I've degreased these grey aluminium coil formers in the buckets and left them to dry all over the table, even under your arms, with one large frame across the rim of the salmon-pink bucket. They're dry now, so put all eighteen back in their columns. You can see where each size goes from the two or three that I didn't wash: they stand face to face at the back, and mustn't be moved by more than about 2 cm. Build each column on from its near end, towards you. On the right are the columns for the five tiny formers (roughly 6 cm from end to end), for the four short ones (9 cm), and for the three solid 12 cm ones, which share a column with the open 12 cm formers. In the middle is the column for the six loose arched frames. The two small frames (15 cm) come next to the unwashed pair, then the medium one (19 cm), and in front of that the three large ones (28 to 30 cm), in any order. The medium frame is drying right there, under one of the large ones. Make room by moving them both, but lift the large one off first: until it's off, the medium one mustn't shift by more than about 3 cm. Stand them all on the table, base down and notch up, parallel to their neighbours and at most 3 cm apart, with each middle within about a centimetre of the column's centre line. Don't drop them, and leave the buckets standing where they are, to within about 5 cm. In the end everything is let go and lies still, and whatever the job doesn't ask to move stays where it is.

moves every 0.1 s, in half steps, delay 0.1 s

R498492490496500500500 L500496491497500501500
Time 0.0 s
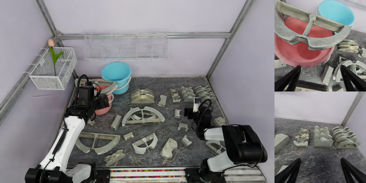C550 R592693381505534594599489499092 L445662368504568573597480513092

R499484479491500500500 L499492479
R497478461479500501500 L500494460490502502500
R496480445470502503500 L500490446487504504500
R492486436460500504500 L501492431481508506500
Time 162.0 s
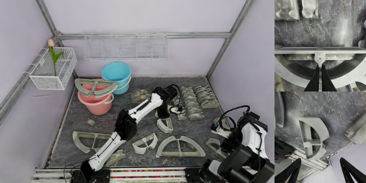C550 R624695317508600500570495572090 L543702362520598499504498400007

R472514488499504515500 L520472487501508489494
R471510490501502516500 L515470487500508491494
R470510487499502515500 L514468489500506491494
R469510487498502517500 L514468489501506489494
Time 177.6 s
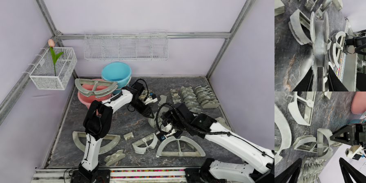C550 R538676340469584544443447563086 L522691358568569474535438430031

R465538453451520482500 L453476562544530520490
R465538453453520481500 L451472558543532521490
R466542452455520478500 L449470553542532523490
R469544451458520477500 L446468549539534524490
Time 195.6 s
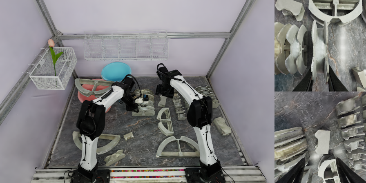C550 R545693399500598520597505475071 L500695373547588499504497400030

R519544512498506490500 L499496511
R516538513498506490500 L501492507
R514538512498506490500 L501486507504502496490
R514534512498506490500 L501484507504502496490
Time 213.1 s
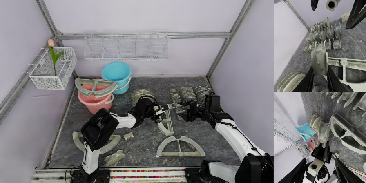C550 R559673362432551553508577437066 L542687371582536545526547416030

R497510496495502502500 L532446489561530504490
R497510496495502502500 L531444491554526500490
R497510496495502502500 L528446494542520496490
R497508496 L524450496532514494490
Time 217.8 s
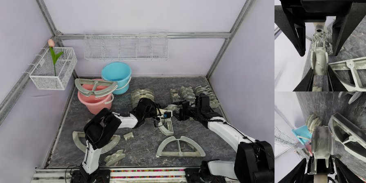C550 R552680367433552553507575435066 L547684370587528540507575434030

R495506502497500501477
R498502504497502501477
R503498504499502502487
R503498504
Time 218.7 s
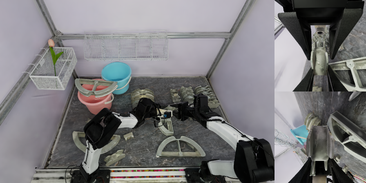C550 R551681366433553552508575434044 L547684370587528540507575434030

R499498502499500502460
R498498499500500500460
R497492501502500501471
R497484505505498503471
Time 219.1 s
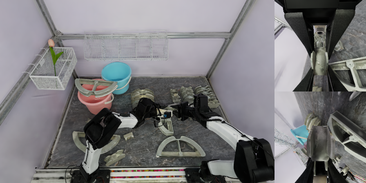C550 R551681367433553552508575434030 L547684370587528540506575434030

R498478508508498502471 L500502500500500500527
R495472511512498504490 L500502500500500500527
R493472510512498504490 L500502500500500500524
R495470511512498504490 L496518496
R498472513513498502490 L483522489495500506500
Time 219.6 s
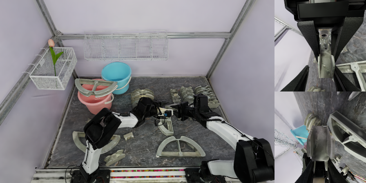C550 R551682367433553552507574433030 L548681370588524541509577436055

R500472513513498502490 L472520484495500506500
R514478516511498501490 L455514473496502507500
R526484520510498498490 L442504464498504508500
R547496517502500492490 L438494462506506510500
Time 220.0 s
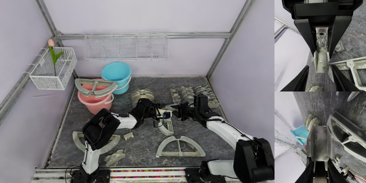C550 R551682367433553552507574433030 L546682369588526540508576435055

R555502510496502485490 L443494458513508515500
R556500499489504477490 L457508456518508522500
R555502489483506471490 L467524459520508528500
R559500480479508467490 L478534460522510531500
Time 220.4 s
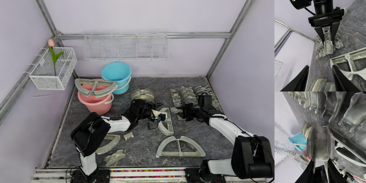C550 R561687367440563549508566425030 L538676364588524541505582442055

R565500472476512463490 L481540457523508534500
R569496461472512462490 L487538451527510536505
R571490453471512459490 L491534446530512535505
R572482445469510460490 L490530448531514536505
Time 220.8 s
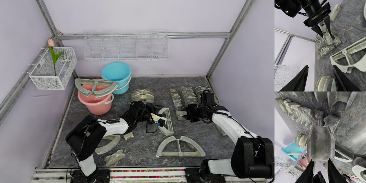C550 R570689362454578542511552415030 L537676359587527541493589455058

R575478439466508461490 L489532450533514537500
R574476437462506465490 L490536448535514538500
R575482435457504470490 L491538446535516538500
R571498444452504480490 L491540446537516538505
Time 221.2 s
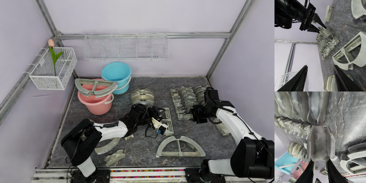C550 R579688356469590531513536408030 L538674354587529540482594471062

R568510449447504489490 L489538450538516539505
R562526466450504497490 L491538451538516539500
R555532480456504503490 L492538453535516538500
R535520484470500503490 L490540466525512530500
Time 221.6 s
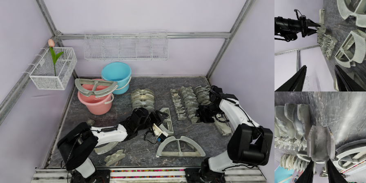C550 R590692352475596509507511401030 L539674346586532539467594496066

R521516495484498501490 L493542474516508526500
R510510503494498499490 L494542481512506521500
R508510511499498497490 L498540481509506518500
R508514515501498498490 L499538484505504516500
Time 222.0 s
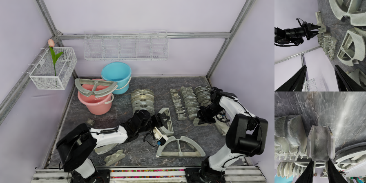C550 R594697353473596501505502400030 L540674343586533539461592508066

R506506510 L498538486504504515500
R504506502 L501540489498502513500
R501508494496498500490 L504542493496502512500
R500512491493500501490 L507544495495502511500
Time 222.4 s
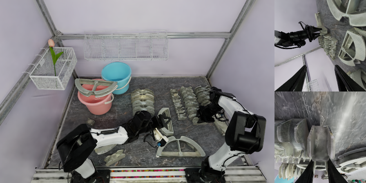C550 R595700356474597503505505400030 L541674342586533539460591512066

R498516486491500500490 L512542495493502510500
R497518483488500501490 L513536496494502508500
R498514481488498501490 L513528496495502506500
R499508484491500500490 L509526496495502506500
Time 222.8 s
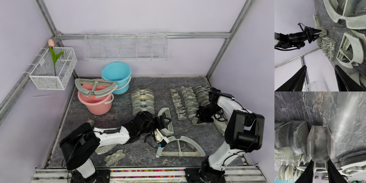C550 R595702357474596503505504400030 L542677342586535538458590511066

R498502481493498501490 L506526496495500506500
R498498481493498501490 L503526495495500506500
R498496481493498501490 L502526496495500506500
R498496481491500500490 L502526496495500506500
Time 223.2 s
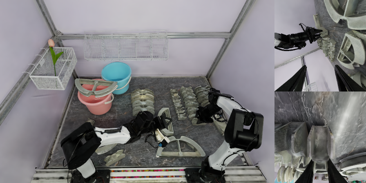C550 R595703357474596502505504400030 L543677342586535538458590511066

R498496481491500500490 L502526496495500506500
R498496481493500501490 L500524496495500506500
R496496485493500501490 L499516497
R499496488 L499508497
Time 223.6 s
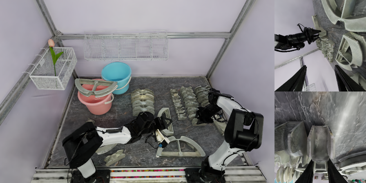C550 R595703356473596500505502400030 L544679342585537537457590510066

R499496493 L498508499
R501496498 L498506499
L498506499
R501498503
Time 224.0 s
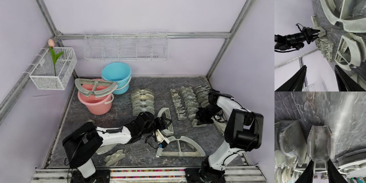C550 R594703354473596498505499400030 L543680342585538537456589509066

R503498504
R502498505
R502498505
R500498504
R500498504
R500498504
R502498505
R504500511505498498490
R504504515508498497490
R504504515506498496490
R504508515505500498490
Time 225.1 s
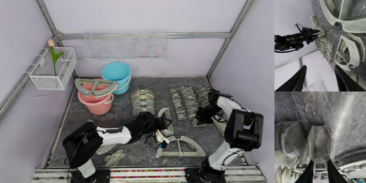C550 R595703355474596499505500400030 L543680342585539537455589509066

R503514513
R502514510
R500516504
R499518497
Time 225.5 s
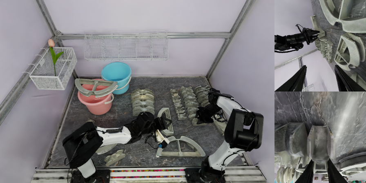C550 R595704356475597501505503400030 L543680342585539537455589509066

R498518495
R498518495
R497516492
R497516492495500502490
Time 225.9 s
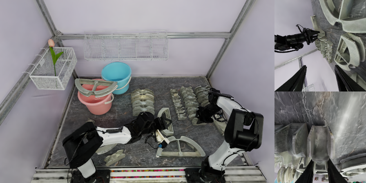C550 R595704357475597503505504400030 L543681342585539537455589509066

R497514492495500502490
R498512495
R497506496
hold
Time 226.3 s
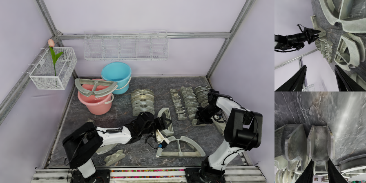C550 R595706356474597501505502400030 L543681342585539537455589509066

hold
hold
R500500500500500500514
R500502500500500500510
R500502500500500500508
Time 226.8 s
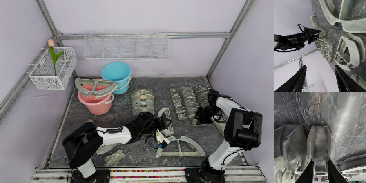C550 R595706356474597500505502400035 L543681342585539537455589509066

hold
R503488499
R507474499
R515450496498494499500
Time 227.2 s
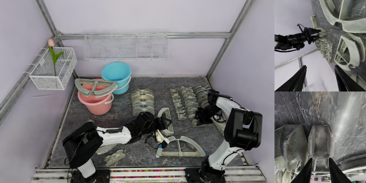C550 R595706356474597500505502400039 L543681342585539537455589509066

R521426493498486499500
R534420490500472496500
R539426479497458492500
R540448478499448488505
